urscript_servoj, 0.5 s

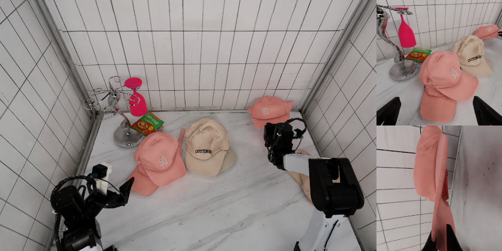R joints 1 111 58 34 6 84, 535 -305 133, 94 -8 -34, -35 -11 -93, 10. L joints 29 31 24 -15 50 16, 249 292 226, 88 -39 -25, -40 -91 1, 91. Camera -96 61 903, 64 0 -77, -1 -100 0
servoj([0.0253, 1.9343, 1.0095, 0.5860, 0.1071, 1.4741]) # right
rq_move(227) # right
servoj([0.5056, 0.5450, 0.4215, -0.2578, 0.8699, 0.2813]) # left
rq_move(3) # left

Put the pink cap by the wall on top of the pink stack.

servoj([0.0328, 1.9004, 0.9835, 0.5810, 0.1095, 1.4767]) # right
rq_move(255) # right
rq_move(4) # left
